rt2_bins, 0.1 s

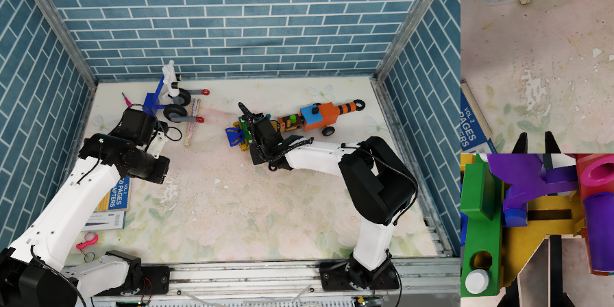R 392 -76 35, 59 6 -80, 22 -97 9, 39. L 251 223 162, 32 -11 -94, -32 -95 1, 16. Camera -100 31 833, 51 0 -86, -2 -100 -1

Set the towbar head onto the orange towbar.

0 131 129 128 128 128 125 184 128 128 128 128 128 128 209
